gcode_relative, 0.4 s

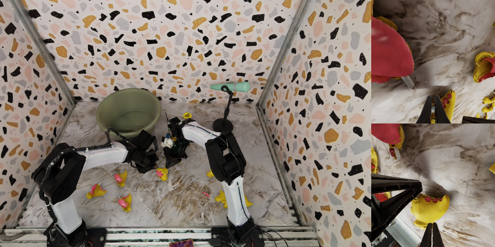R 282 -24 57, -31 44 -84, 33 -78 -53, 1. L 294 36 32, 17 -38 -91, 43 -80 42, 4. Camera -161 -72 876, 65 -4 -76, -2 -100 3

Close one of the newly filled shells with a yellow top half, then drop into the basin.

T1 G91 G1 X-0.3 Y0.4 Z0.4 A0.2 B0.1 C-0.2 S1.6
T2 G91 G1 X-0.1 Y0.1 Z0.3 A0.0 B0.0 C0.0 S0.0
